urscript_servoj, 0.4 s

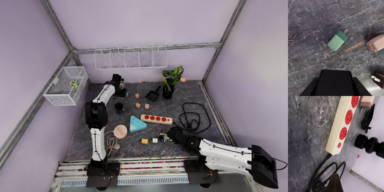R joints 58 56 23 -18 40 -59, 215 -160 94, 79 7 -61, 59 19 78, 0. L joints -8 127 112 -49 3 3, 531 219 100, 41 -11 -90, -20 -98 2, 48. Camera -111 26 876, 62 1 -78, -3 -100 -3
servoj([1.0154, 0.9820, 0.4007, -0.3201, 0.6919, -1.0382]) # right
rq_move(255) # right
servoj([-0.1342, 2.2214, 1.9496, -0.8546, 0.0442, 0.0453]) # left
rq_move(125) # left

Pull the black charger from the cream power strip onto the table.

servoj([1.0207, 0.9770, 0.4153, -0.2383, 0.7289, -1.0255]) # right
servoj([-0.0347, 2.2115, 1.8172, -0.5497, 0.1137, 0.1375]) # left
rq_move(246) # left
